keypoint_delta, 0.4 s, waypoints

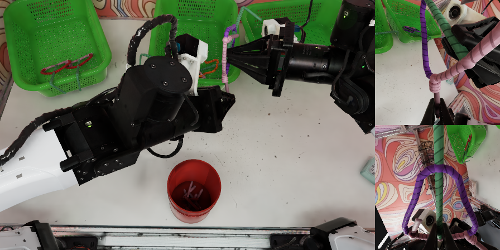R 85 340 304, -95 17 25, 11 96 -24, 7. L 82 396 253, 76 39 52, 61 -69 -38, 5. Camera 690, 3 89 45, 100 -3 0

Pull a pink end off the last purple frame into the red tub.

R500497501502502503501494506 L502528484496529482500522477
